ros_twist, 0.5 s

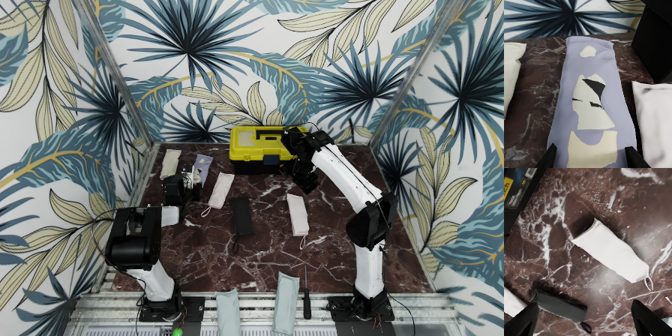R 367 -110 185, 13 0 -99, -74 -66 -10, 87. L 446 288 70, 85 -14 -51, -15 -99 4, 51. Camera -110 61 881, 62 -1 -78, 0 -100 1

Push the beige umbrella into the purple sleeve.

right_twist: {linear: {x: 0.000, y: 0.000, z: 0.000}, angular: {x: 0.00, y: 0.00, z: 0.00}}
right_gripper: {position: 0.088}
left_twist: {linear: {x: 0.157, y: 0.041, z: -0.072}, angular: {x: 0.01, y: 0.02, z: 0.22}}
left_gripper: {position: 0.010}
